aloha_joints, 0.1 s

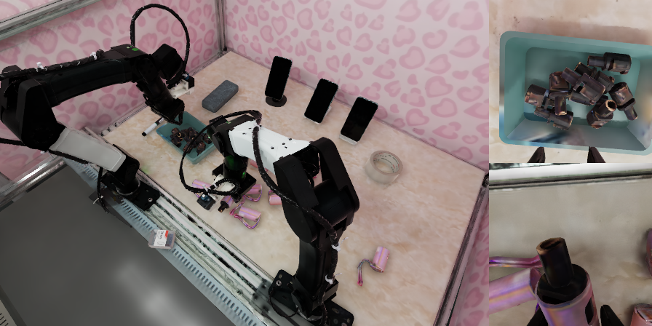R joints 65 105 77 -64 -7 -106, 122 1 65, -13 3 -99, 17 99 1, 35. L joints -6 66 53 -63 0 -1, 225 282 125, 24 -3 -97, -9 -100 1, 29. Camera -169 -224 733, 49 31 -81, 53 -84 0
[-0.113, 1.151, 0.932, -1.106, 0.004, -0.015, 0.32, 1.127, 1.834, 1.347, -1.114, -0.131, -1.847, 0.39]

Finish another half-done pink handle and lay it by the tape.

[-0.113, 1.151, 0.932, -1.106, 0.004, -0.015, 0.32, 1.062, 1.687, 1.346, -1.159, -0.248, -1.682, 0.00]
